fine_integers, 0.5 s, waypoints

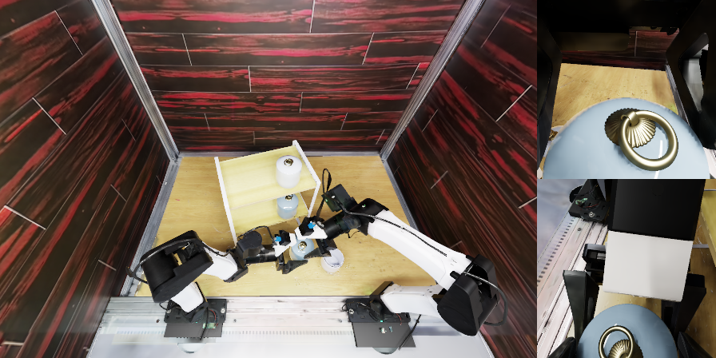R 159 -50 193, -19 73 -66, 97 26 1, 73. L 158 -48 148, 13 -99 -12, -99 -13 2, 75. Camera -114 59 876, 62 0 -78, 0 -100 0
15943,-4958,19290,-14487,-19012,-6729,7250,15795,-4779,14807,14038,-12064,12239,7520

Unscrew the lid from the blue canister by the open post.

13891,-5630,21072,-12131,-19998,-5365,5782,13652,-5347,14708,12205,-13267,10728,5788
